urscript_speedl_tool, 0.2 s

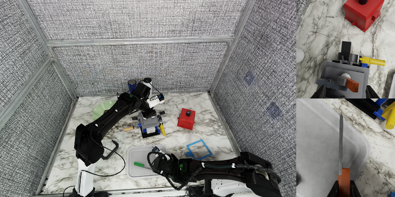R 87 814 295, -17 76 62, 74 -32 60, 14. L 24 670 527, 50 79 35, 39 16 -91, 52. Camera 885, 0 73 68, 100 1 0

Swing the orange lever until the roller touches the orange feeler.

speedl(in_tool([0.058, 0.083, -0.002, -0.53, 0.04, -0.48]), a=5) # right
rq_move(255) # right
speedl(in_tool([0.000, 0.000, 0.000, 0.00, 0.00, 0.00]), a=5) # left
rq_move(112) # left
